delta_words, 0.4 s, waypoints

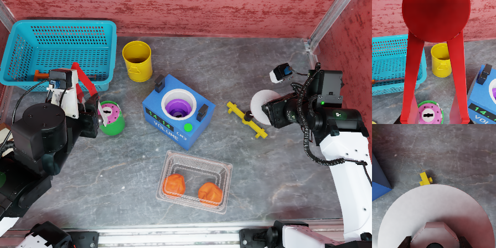R 274 648 338, -23 80 55, 92 0 39, 36. L -193 536 288, 12 40 91, 99 0 -13, 40. Camera 851, 5 92 39, 100 -6 0

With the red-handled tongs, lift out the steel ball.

R up 2 near 1 tipaway 0 close 10 L left 60 down 30 near 10 tipnear 2 ccw 11 tipleft 1 close 4
